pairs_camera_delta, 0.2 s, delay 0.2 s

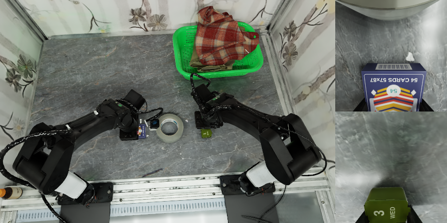R 158 52 881, 1 28 96, 100 -6 1, 42. L -141 82 874, 9 35 93, 5 93 -36, 59. Camera 865, -1 -36 -93

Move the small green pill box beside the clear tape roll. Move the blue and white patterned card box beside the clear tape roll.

R: position x=+0 y=-2 z=-8 rotation rx=+0.1 ry=-0.1 rz=+0.0 grip=+22 | L: position x=+0 y=+0 z=+0 grip=-41
